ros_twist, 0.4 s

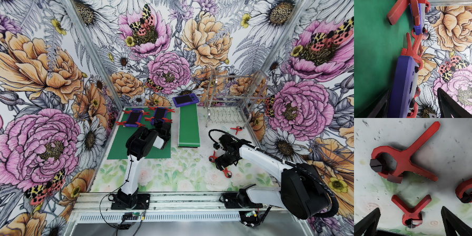R 189 -243 43, 0 1 -100, 44 -90 0, 92. L 508 211 55, 87 45 -21, 17 12 98, 70. Camera -65 58 796, 65 -1 -76, -1 -100 0

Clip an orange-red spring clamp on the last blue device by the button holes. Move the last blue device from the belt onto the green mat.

right_twist: {linear: {x: 0.000, y: 0.000, z: 0.000}, angular: {x: 0.00, y: 0.00, z: 0.00}}
right_gripper: {position: 0.092}
left_twist: {linear: {x: -0.025, y: -0.047, z: 0.115}, angular: {x: -0.03, y: -0.07, z: -0.54}}
left_gripper: {position: 0.070}
